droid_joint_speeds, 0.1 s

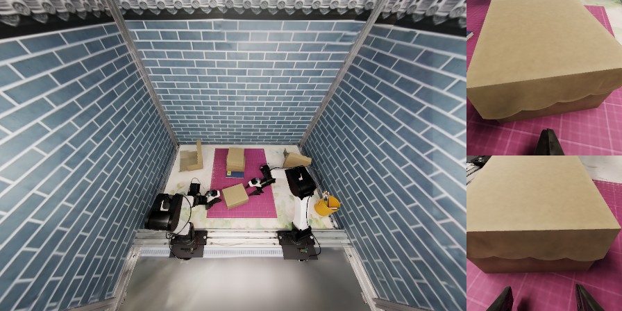R joints 19 121 66 -38 -64 -94, 276 -55 28, -30 85 -43, 94 33 1, 55. L joints -4 86 18 4 60 61, 206 146 30, 16 -88 -45, -98 -18 0, 2. Camera -123 62 884, 64 -1 -76, 0 -100 1

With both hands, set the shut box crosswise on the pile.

[0.00, 0.00, 0.00, 0.00, 0.00, 0.00, 0.41, 0.00, 0.00, 0.02, -0.03, 0.00, 0.00, 0.99]
